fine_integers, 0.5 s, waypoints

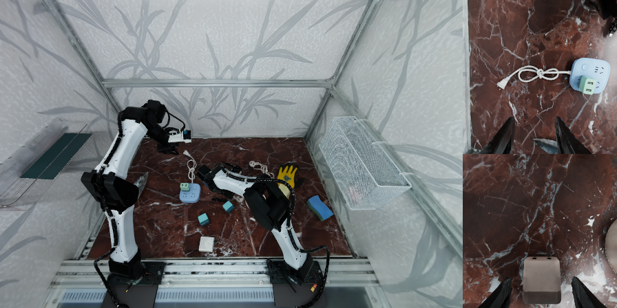R 353 -57 40, 40 -34 -85, -67 -74 -1, 62. L 449 192 232, 21 -27 -94, -97 -13 -18, 42. Camera -48 -58 797, 64 0 -77, 0 -100 0
35326,-5714,3982,26647,-10335,7622,6249,44875,19213,23218,22521,-20325,5304,4246

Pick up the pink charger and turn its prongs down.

35420,-6037,2297,26450,-10118,7457,5438,48473,17394,25456,21755,-20169,7846,4894
